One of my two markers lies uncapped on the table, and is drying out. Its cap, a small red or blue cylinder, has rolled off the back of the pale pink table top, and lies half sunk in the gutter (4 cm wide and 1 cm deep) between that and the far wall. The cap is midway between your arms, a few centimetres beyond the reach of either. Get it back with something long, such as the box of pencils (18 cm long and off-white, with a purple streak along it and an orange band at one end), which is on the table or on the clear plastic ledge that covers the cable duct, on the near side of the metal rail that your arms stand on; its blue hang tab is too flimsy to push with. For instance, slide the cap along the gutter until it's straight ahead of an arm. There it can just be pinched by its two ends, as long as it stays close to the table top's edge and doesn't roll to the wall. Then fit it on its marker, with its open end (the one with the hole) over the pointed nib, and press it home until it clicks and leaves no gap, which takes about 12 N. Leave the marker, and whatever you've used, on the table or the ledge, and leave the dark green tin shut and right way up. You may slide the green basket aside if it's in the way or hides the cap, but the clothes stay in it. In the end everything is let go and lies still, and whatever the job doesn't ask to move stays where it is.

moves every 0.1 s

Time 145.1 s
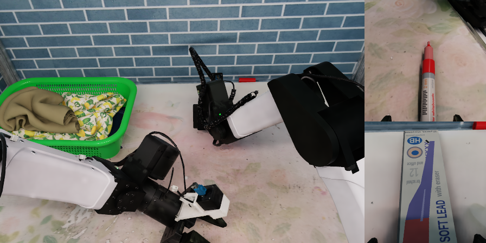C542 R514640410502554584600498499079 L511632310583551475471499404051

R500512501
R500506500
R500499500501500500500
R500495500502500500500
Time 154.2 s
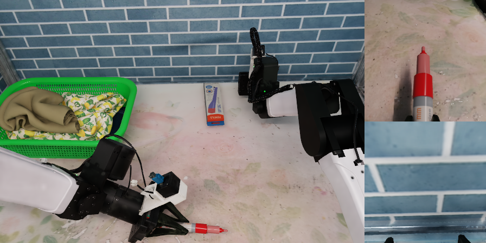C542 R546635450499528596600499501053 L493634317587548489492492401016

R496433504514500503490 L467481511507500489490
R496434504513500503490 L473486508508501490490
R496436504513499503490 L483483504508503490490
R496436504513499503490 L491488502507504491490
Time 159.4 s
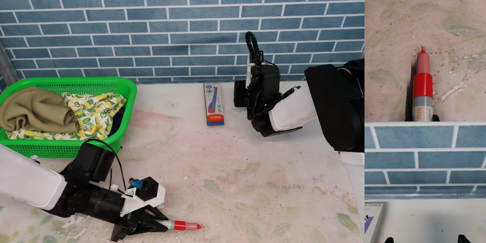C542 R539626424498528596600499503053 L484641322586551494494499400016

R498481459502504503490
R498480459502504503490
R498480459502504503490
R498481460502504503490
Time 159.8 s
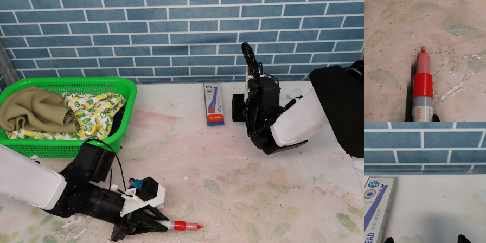C542 R536627410498532595600498502053 L484641322586551494494498400016

R497482460501505503490
R498484459501505503490
R498486459500505502490
R500488458500505502490
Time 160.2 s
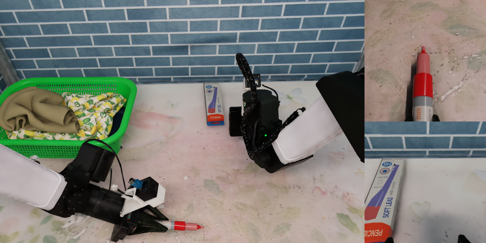C542 R532626396499535594600498502053 L484641322586551494494498400016

R500490459500505502490
R500492458499505502490
R500492458499505502490
R501493457499506502490
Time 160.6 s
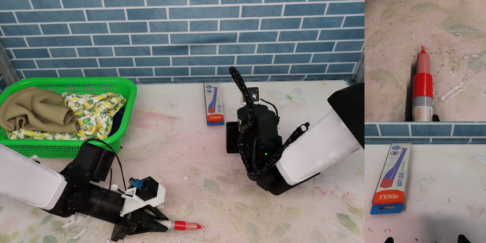C542 R529626382499537593600498502053 L484641322586551494494498400016

R502496457498506502490
R503499456496506501490
R504501455495506500490
R505501454495507499490
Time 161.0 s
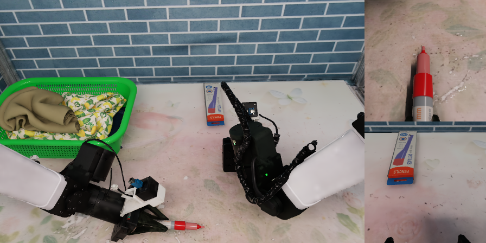C542 R526626368499540591600498502053 L484641322586551494494498400016

R506502454495507499490
R507504454495507498490
R509505454494508498490
R510505453494508497490
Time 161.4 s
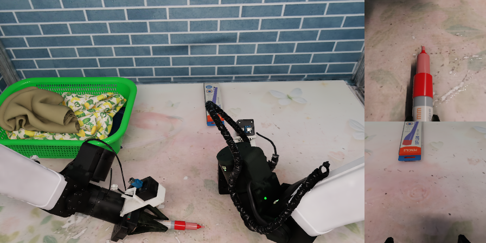C542 R522626353499544590600498503053 L484641322586551494494498400016

R512505453494508496490
R514507453495509496490
R516508454495509495490
R517509456496509495490
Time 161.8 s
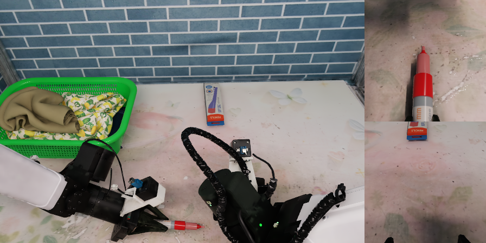C542 R519627339499549587600497503053 L484641322586551494494498400016

R518508459497509495490
R516506463498510497490
R513504466500510499490
R509503475502509502490
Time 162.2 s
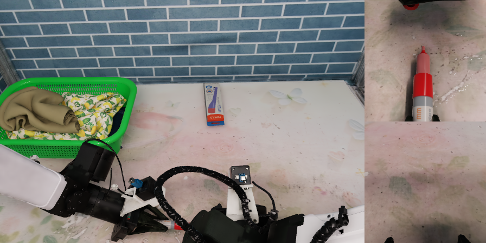C542 R518630326500553585600497502053 L484641322586551494494498400016

R506505482503509504490
R508511491503508503490
R507512497503507502490
R507507501504506502490
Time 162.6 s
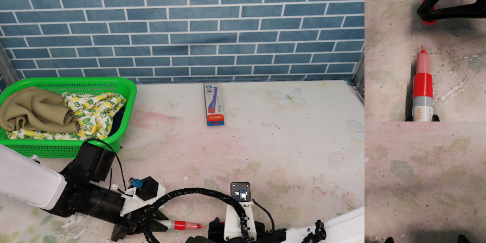C542 R517635322502554584600500498053 L484641322586551494494498400016

R508505502504505501490
R509505502504504500490
R511507502504504498490
R512505502504504497490
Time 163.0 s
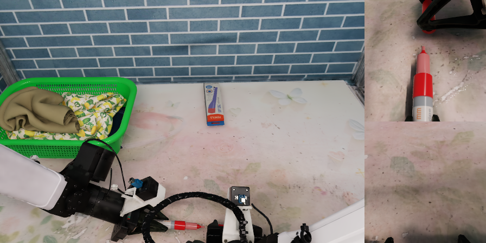C542 R516638322501553585600503497053 L484641322586551494494498400016

R512504502504503497490
R513503501504503496490
R513503501503503496490
R514503501503503495490
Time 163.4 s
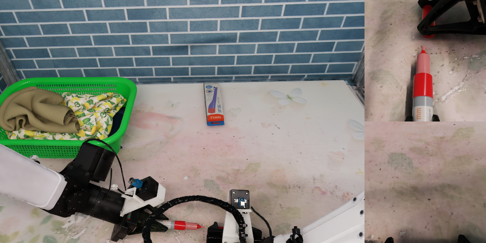C542 R516640322502553585600503496053 L484641322586551494494498400016

R514502501503503495490
R514502501503503495490
R514502501503503495490
R514501500502503495490
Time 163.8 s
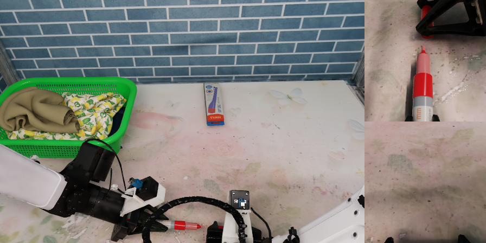C542 R516640322502552585600503496053 L484641322586551494494498400016

R514502500502502495490
R514502499501502495490
R514502499501502495490
R512502499501502495490
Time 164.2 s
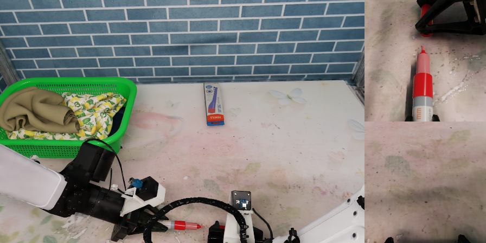C542 R517640322503551586600502495053 L484641322586551494494498400016

R510501499500501496490
R507501499500501497490
R504501500
hold
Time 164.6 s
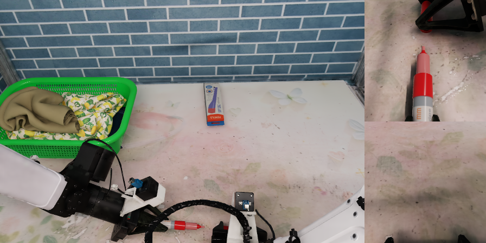C542 R519640322506550586600499494053 L484641322586551494494498400016

hold
hold
R500500500499500500521
R500499500499500500521
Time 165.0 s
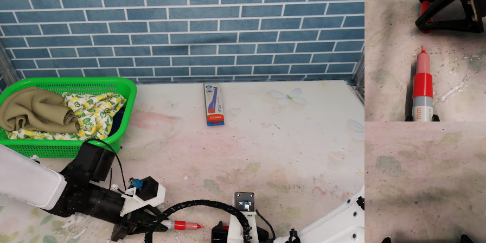C542 R520640322506550586600499493057 L484641322586551494494499400016

R500496500500500499515
R499493500502500500500
R497486501505500502500
R495478502508500503500
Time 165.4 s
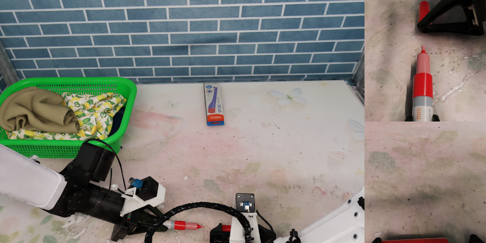C542 R521640322508551586600494494072 L484641322586551494494499400016

R492470503511499505500
R490465505513500506500
R487467508513498507478
R485470511511497507478
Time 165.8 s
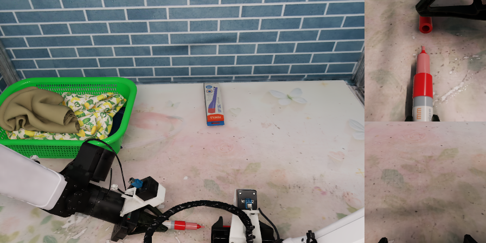C542 R520634322505544590600498495057 L484641322586551494494499400016

R482476514509495507488
R479478517507494507500
R477481520506492506500
R475482521504489506500
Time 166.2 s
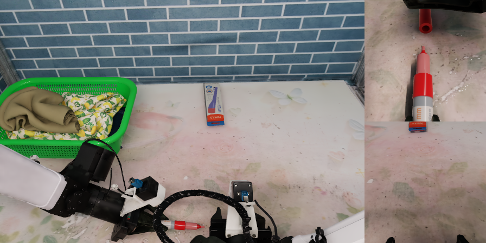C542 R517631326500540592600499501051 L484641322586551494494499400016

R472484522503485505500
R469484524503483505500
R467485525502479504500
R466486526502477503500
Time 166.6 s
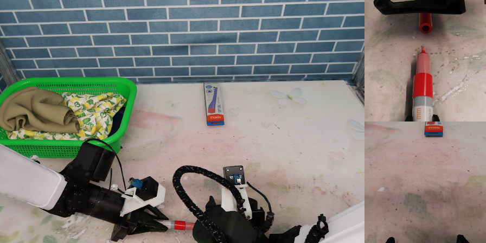C542 R514630333490542590599498512051 L484641322586551494494499400016

R468488525501474502500
R468488524501472502500
R470489520501470502500
R472489517502470502500
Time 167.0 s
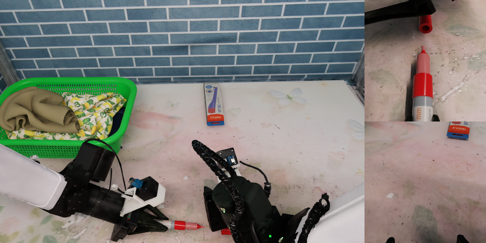C542 R511631340476546585596497529051 L484641322586551494494499400016

R474488513502469502500
R477487510502469503500
R481486507502469504500
R483484505503469504500
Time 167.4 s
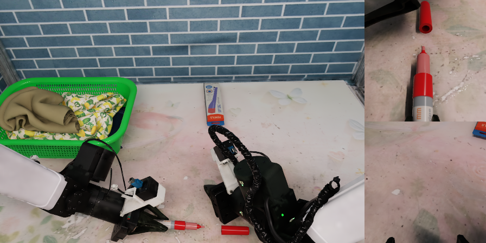C542 R511634345457552574586498551051 L484641322586551494494499400016

R486483500503469504500
R489483496504469504500
R493481492504468505500
R497481488504468505500
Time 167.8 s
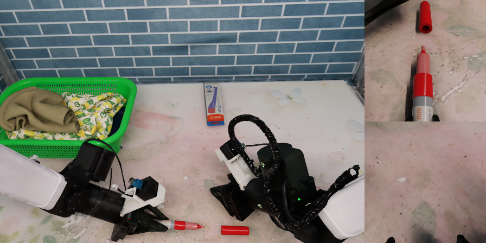C542 R514636345442556560573501569051 L484641322586551494494499400016

R501482482503467505500
R503483477503467505500
R504484472503467505500
R505484471504468505500
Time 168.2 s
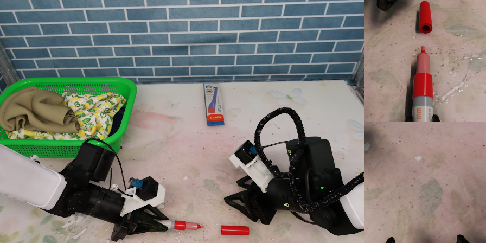C542 R520636339430557542555506583051 L484641322586551494494499400016

R505483471505470506500
R505481473506472506500
R505481475506474507500
R505481476507476507500
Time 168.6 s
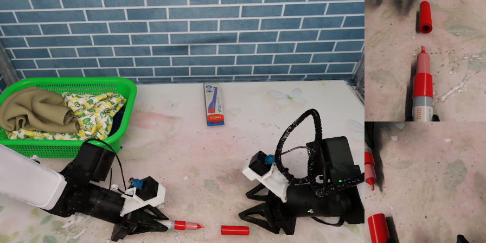C542 R525636331422557526537509592051 L484641322586551494494499400016

R505482477507478507500
R504483478507480507500
R500482485507484507500
R500482488508486507500
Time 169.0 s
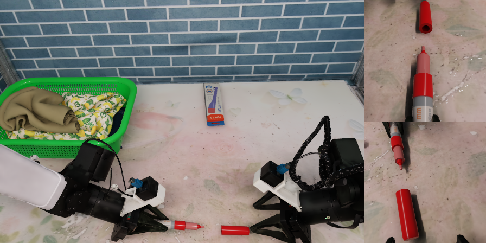C542 R528635324419557514524510597051 L484641322586551494494499400016

R501483490507487507500
R502484493507489507500
R500485496507491507500
R499487496507491507500
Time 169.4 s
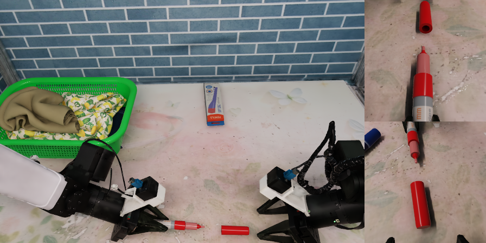C542 R530635320418556509516508598051 L484641322586551494494499400016

R500487497507492507500
R501487499507492507500
R500486501507493507500
R499487504509494507500
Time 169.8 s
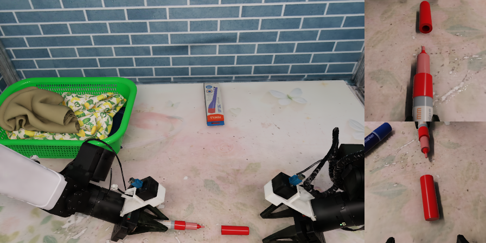C542 R531635318417556505510506599051 L484641322586551494494499400016

R499487506510495507500
R498487507509496506500
R497487508507497506500
R496487508506498506500
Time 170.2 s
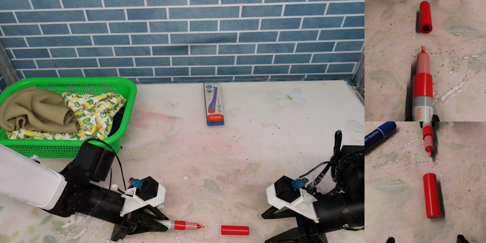C542 R532635318417555504507502600051 L484641322586551494494499400016

R496487509505499506500
R496487508504499506500
R496487508504499507500
R496489507504499506500
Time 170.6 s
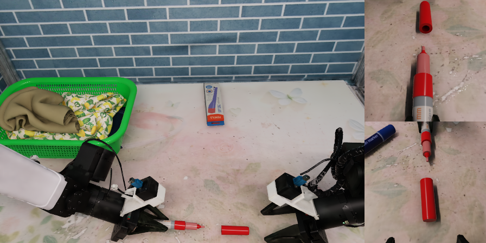C542 R531633319415553505506500600051 L484641322586551494494499400016

R497493504502500504500
R498496501
R499498501
hold
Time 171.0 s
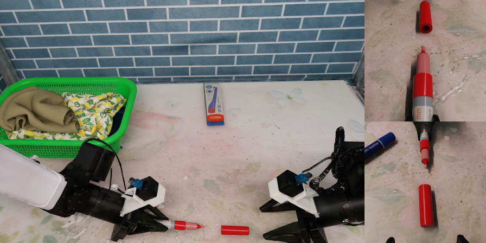C542 R531632320414550505506499600051 L484641322586551494494499400016

hold
hold
R498501504502500500500
R496502506504500500500
R491504508505500500500
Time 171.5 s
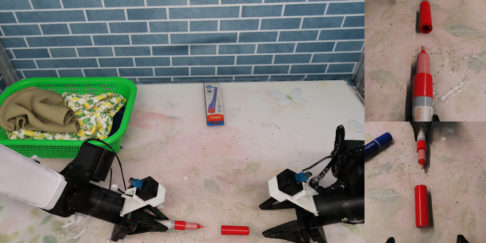C542 R530632321414550507506496600051 L484641322586551494494499400016

R486507507504499500500
R480510504503499500500
R478512504501499500500
R479516503
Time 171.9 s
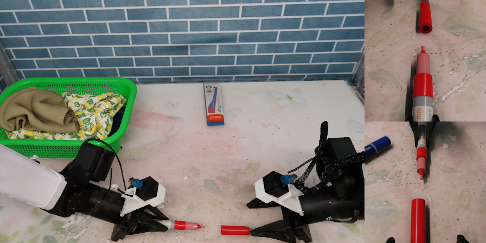C542 R524633322413549506502493600051 L484641322586551494494499400016

R482518504499501500500
R487522502498502499500
R491523502498503498500
R495523501498503497500
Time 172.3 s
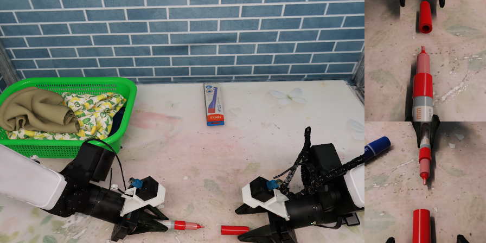C542 R519638321412548503502497600051 L484641322586551494494499400016

R498522500499502497500
R500519499499502497500
R501516498499502496500
R501512497499501496500
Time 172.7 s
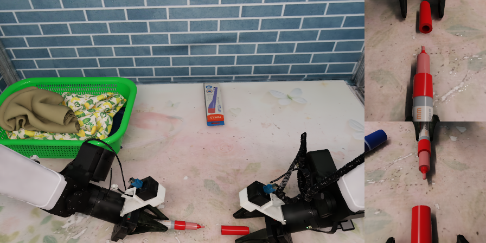C542 R519641322412547503503499600051 L484641322586551494494499400016

R501510497499501496500
R502510497499501496500 L502499500501500500490
R502510498499501496500 L504499501502499500490
R502510497499501496460 L508499501503499499490
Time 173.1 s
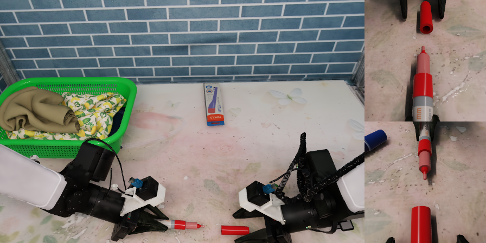C542 R519642322412548503503499600041 L485641322586550495494499400016

R502510497499501496460 L512500500503498499490
R502508497500501497468 L510501498
R503508498500501497483 L508504496
R503508498499501496483 L506505497499497501490
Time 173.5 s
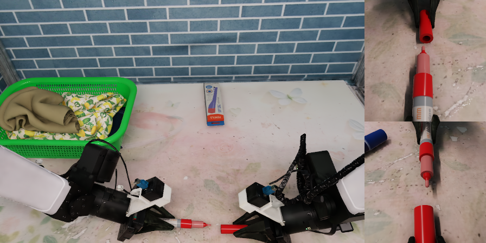C542 R518642321412547504503498600017 L488640322587549496495502400016

R503508498499501496483 L507506496498497501490
R503507498499501497490 L505507496498498501490
R502507498499501497490 L505508497498498501490
R503507498498501496490 L505510496497498502490
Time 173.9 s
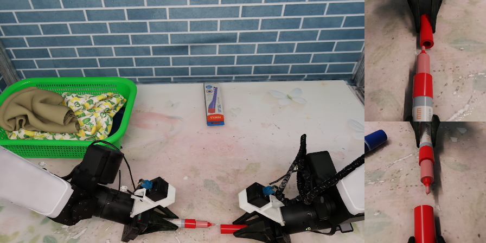C542 R518642321412547504503498600017 L490640322587549497496502400016

R503507498498501496490 L505511495497498502490
R503507498498501496490 L503512494496499502490
R503507498499501496490 L503511494497500501490
R503507498499501496490 L503510494
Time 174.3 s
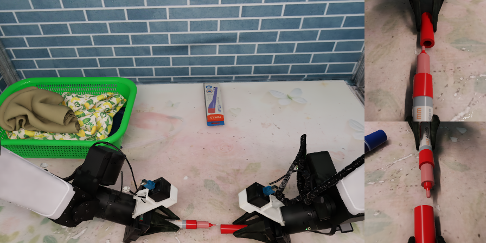C542 R518642321412547504503498600017 L490641322587550498497500400016

R503507499499501496490 L503509495
R503507499499501496490 L502508496
R502507498499501496490 L502507496
R503507499499501496490 L502506497
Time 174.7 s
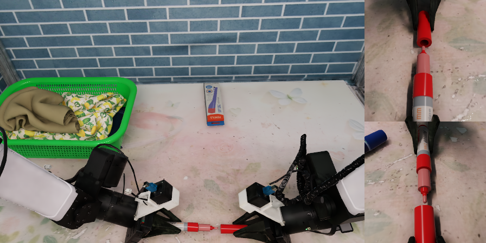C542 R518642321412547504503498600017 L491642321587550497496500400016

R503507499499501496490 L500504498
R503507498499500496490 L499504498
R503507498499501496490 L498503498
R503507498499501497490 L498503499
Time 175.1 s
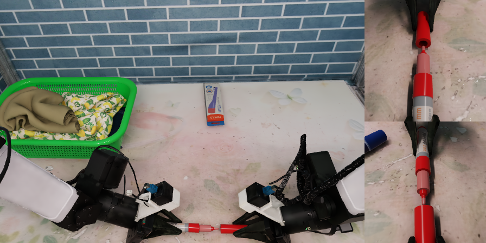C542 R518642321412547504503498600017 L491642321587550497496500400016

R503507499499501497490 L498503499
R503507498499501496490 L498503499
R503507498499501496490 L498503499
R503507499499501496490 L498503499
R503507498499501496490 L498503499
R503507498499501496490 L499503499
R503507499499501496490 L499502498
R503507499499501496490 L499502498
R503507499499501496490 L498502498
R502506499499501496490 L499502499
R502506499499500496490 L500502499
R501505499499501496490 L502501499
R500504500499500496490 L503501500
R499503500499501496490 L505500501
R498501501500500497490 L507500501
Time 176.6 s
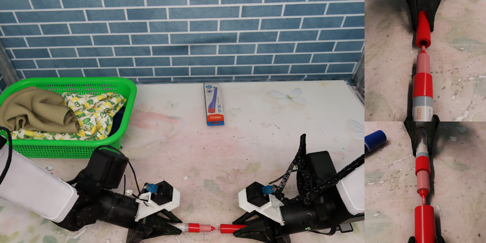C542 R518642321412547504504499600017 L491642321587549497497500400016

R495501502501500497490 L510500501
R494500502502500497490 L512500501
R492500503 L512500501
R492500503 L512500501
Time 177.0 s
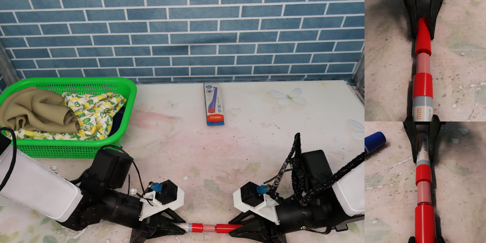C542 R516642322412548503503498600017 L493642321587550496497498400016

R492500502 L514500501
R493500502 L514500501
R493501502 L514501501
R492501502 L516502501
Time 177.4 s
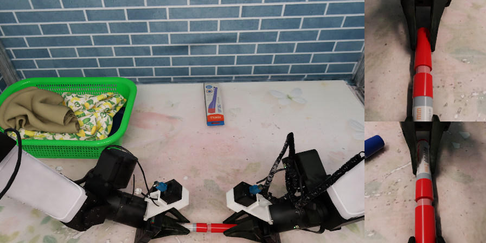C542 R513642322413549504503497600017 L496642321587550496497498400016

R493502502 L516504500
R493504501 L516505500
R491505500 L517506500
R490506500 L517507499
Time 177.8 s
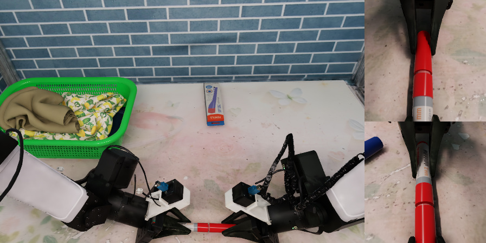C542 R513642322412548505503497600017 L496642321587549496497498400016

R489507499498501498490 L517506499
R488508499497500498490 L517506499
R489508499498500498490 L517506499
R489508499498500497490 L517506499
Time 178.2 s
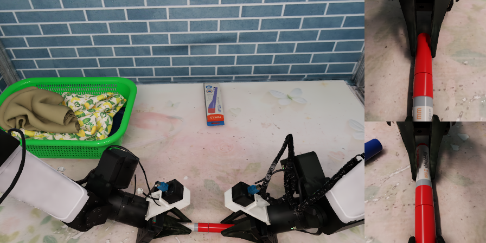C542 R512642322412547505504498600017 L496642321587549496497498400016

R500500500500500500490 L500500500500500500490
R500500500 L500500500
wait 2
R499501500
R499503500
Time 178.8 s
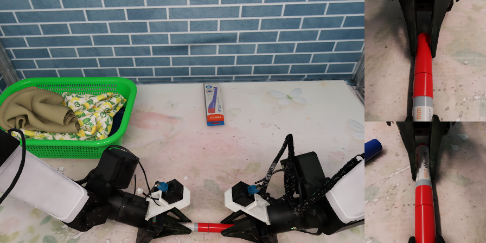C542 R512642322412547505504498600017 L496642321587549496497498400016

R499503500500500500528 L501501499500500500529
R499502500500500500528 L501501499500500500529
R500502499499500499522 L501501500500500500524
R501503493497499499500 L500501502
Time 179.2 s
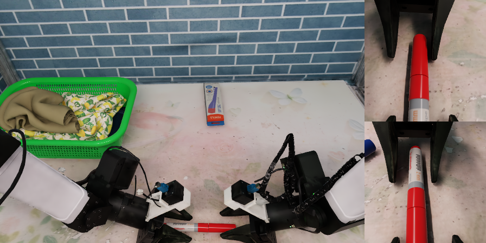C542 R512642324412547507505494600043 L496642320587548495496497400044

R500503493497499499500 L500501503
R500503493497499499500 L500501503
R501503493496499500500 L500501503
R502502491495499499500 L498499501499499501500
R503500488493499498500 L496497499498499502500
